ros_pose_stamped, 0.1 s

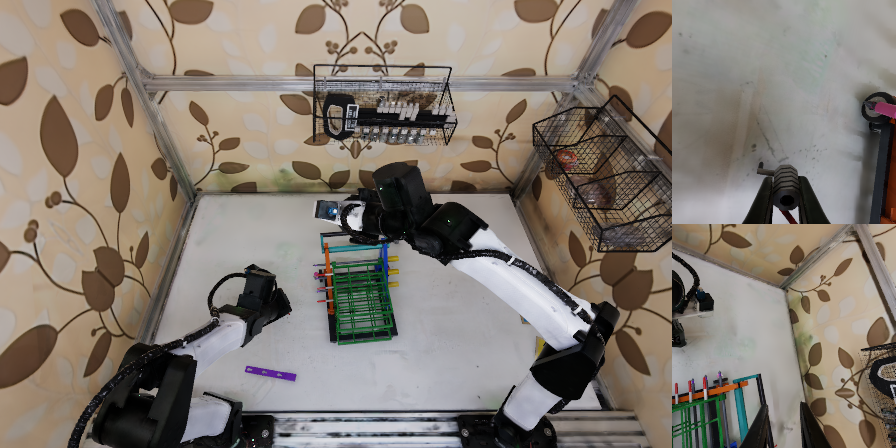R 332 61 368, 55 68 -49, 76 -16 63, 21. L 293 216 50, 56 -18 -81, 29 -87 39, 17. Camera -130 63 898, 63 0 -77, 0 -100 0
right_pose: {position: {x: 0.3318, y: 0.0606, z: 0.3679}, orientation: {x: -0.570, y: -0.648, z: -0.505, w: 0.019}}
right_gripper: {position: 0.0211}
left_pose: {position: {x: 0.2930, y: 0.2160, z: 0.0499}, orientation: {x: 0.930, y: 0.202, z: 0.267, w: 0.152}}
left_gripper: {position: 0.0166}

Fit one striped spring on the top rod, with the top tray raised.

right_pose: {position: {x: 0.3131, y: 0.0734, z: 0.4511}, orientation: {x: -0.522, y: -0.536, z: -0.663, w: -0.007}}
right_gripper: {position: 0.0207}
left_pose: {position: {x: 0.3208, y: 0.1712, z: 0.0697}, orientation: {x: 0.875, y: 0.283, z: 0.190, w: 0.344}}
left_gripper: {position: 0.0000}
